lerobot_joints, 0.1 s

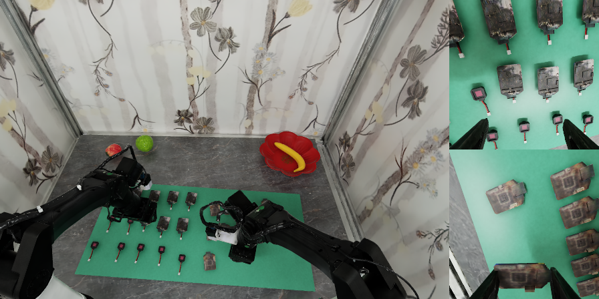R joints 40 86 56 -51 -8 -36, 199 -102 84, 2 20 -98, 98 -22 -2, 51. L joints -13 91 61 -50 9 -5, 296 211 89, 13 -18 -98, -19 -97 15, 83. Camera -99 -41 874, 67 -1 -74, 3 -100 4
{"right_j1.pos": 40.1, "right_j2.pos": 86.4, "right_j3.pos": 56.2, "right_j4.pos": -50.5, "right_j5.pos": -7.6, "right_j6.pos": -36.1, "right_grip.pos": 54, "left_j1.pos": -13.2, "left_j2.pos": 90.8, "left_j3.pos": 61.3, "left_j4.pos": -50.2, "left_j5.pos": 9.1, "left_j6.pos": -4.7, "left_grip.pos": 87}

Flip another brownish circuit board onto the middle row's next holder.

{"right_j1.pos": 38.1, "right_j2.pos": 80.7, "right_j3.pos": 55.8, "right_j4.pos": -47.9, "right_j5.pos": -15.0, "right_j6.pos": -24.9, "right_grip.pos": 43, "left_j1.pos": -12.3, "left_j2.pos": 80.3, "left_j3.pos": 55.1, "left_j4.pos": -42.7, "left_j5.pos": 17.4, "left_j6.pos": -1.8, "left_grip.pos": 88}
